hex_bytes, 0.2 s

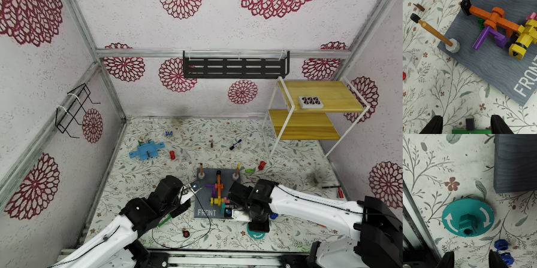R 201 750 199, 15 99 -3, 14 1 99, 36. L -72 693 286, 35 75 56, 51 35 -79, 44. Camera 833, -1 76 65, 100 1 0

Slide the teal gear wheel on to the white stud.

8117EE7FF7FB7F88079C58008008007FC7F9801895
